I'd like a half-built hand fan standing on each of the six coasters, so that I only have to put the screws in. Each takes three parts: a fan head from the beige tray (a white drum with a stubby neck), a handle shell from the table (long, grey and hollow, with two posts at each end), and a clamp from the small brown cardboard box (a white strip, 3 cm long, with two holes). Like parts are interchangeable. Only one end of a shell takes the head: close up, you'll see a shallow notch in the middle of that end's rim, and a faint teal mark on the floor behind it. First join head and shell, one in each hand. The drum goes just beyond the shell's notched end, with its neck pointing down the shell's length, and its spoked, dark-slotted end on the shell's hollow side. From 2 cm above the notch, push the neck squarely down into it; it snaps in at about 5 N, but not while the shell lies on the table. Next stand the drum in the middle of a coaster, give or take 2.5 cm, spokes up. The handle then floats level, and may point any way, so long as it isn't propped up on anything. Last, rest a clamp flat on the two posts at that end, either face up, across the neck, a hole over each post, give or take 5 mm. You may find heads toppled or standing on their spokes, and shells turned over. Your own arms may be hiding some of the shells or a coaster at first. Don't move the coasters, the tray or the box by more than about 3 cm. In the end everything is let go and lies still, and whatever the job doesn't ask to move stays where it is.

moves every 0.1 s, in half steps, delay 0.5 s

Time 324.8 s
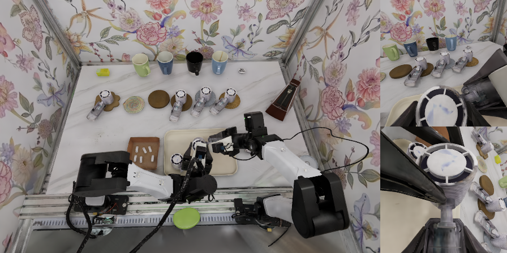C560 R517694347420554525485441580042 L505684341512510599599510487053

L500504500499502504490
L501506498
L502512501
L502516507
L502520510
L504526511
L504532511498502506490
L501540514498502509490
R495492496502498504490 L498552517497502516490
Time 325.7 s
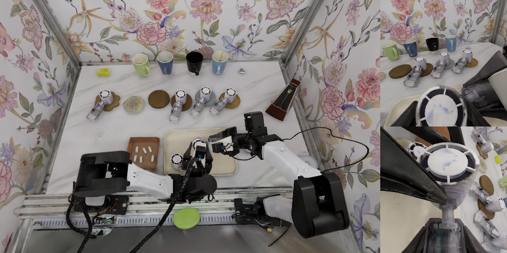C560 R517694347420554525485441580042 L505683341512510599599508487053

R488486492502494507490 L495560517496504520490
R478468483502486515490 L488576519494502532490
R467450477506480524490 L481586518493502542490
R458430466506472532490 L469600523491500553490
R450414456508466539490 L455614527489498565490
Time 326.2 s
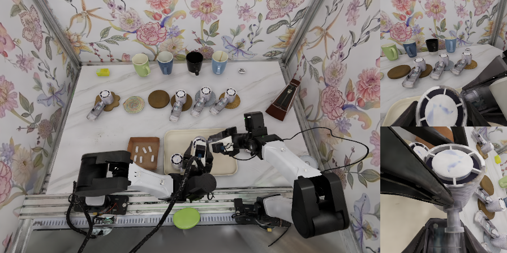C560 R517694347420554525485441580042 L505683342512509599599506487053

R450410454507464541490 L452618527487498569490
R449406452508462542490 L452622527488498572490
R450406451510462540490 L453618526489500567490
R449406449508462542490 L453616526489500565490
R448404447510460543490 L455616524490502560490
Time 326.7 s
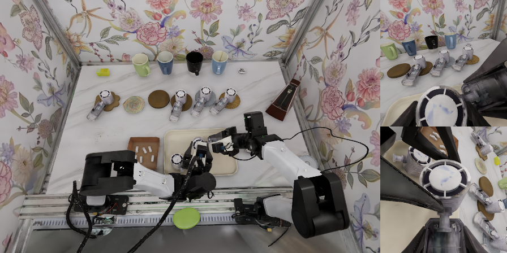C560 R517693347419553525485441579042 L505687343512511599598511486053

R447402445509458545490 L458614524491504553490
R448406447508460542490 L458612524491502556490
R450410451508462542490 L459610523490500560490
R461430463506472532490 L470588519492500549490
R470446471504478525490 L477572514493500539490
